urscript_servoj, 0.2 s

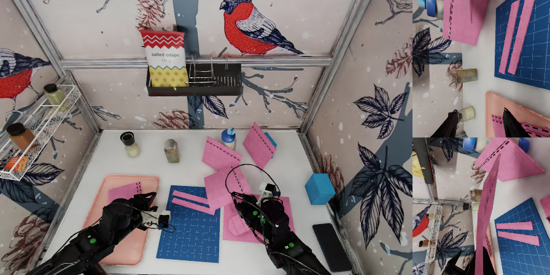R joints 30 45 19 10 -6 75, 264 -135 190, 78 56 -28, -10 -33 -94, 2. L joints -36 44 21 -6 -9 72, 250 154 151, 79 -37 -49, -53 0 -85, 55. Camera -86 -64 875, 67 4 -74, 4 -100 -2
servoj([0.5285, 0.7852, 0.3279, 0.1785, -0.0970, 1.3163]) # right
rq_move(249) # right
servoj([-0.6328, 0.7713, 0.3669, -0.0965, -0.1548, 1.2563]) # left
rq_move(109) # left

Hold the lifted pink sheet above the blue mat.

servoj([0.7079, 0.9487, 0.3521, 0.4331, 0.1464, 1.4801]) # right
rq_move(255) # right
servoj([-0.4326, 0.9032, 0.3481, 0.2909, 0.2885, 1.4479]) # left
rq_move(108) # left
